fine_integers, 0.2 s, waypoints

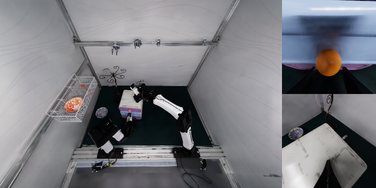R 408 111 240, 52 53 -67, 71 -70 0, 0. L 286 153 51, 90 -11 -41, -12 -99 0, 62. Camera -111 63 903, 64 -1 -77, -1 -100 0
40796,11144,24015,-24127,-10103,-10724,0,28607,15290,5109,25808,-1591,16635,6199

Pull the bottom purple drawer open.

40441,10680,23027,-24421,-10230,-10304,0,28417,15491,4825,25893,-1820,16533,6210
